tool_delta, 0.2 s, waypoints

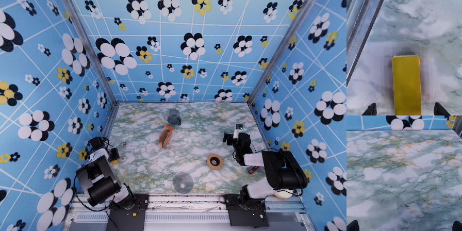R 394 814 494, 11 43 90, 99 -3 -11, 93. L -389 864 356, -15 93 34, 91 -1 42, 59. Camera 895, 0 78 62, 100 0 0

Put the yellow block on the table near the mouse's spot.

R500500500 L506501513500507500499
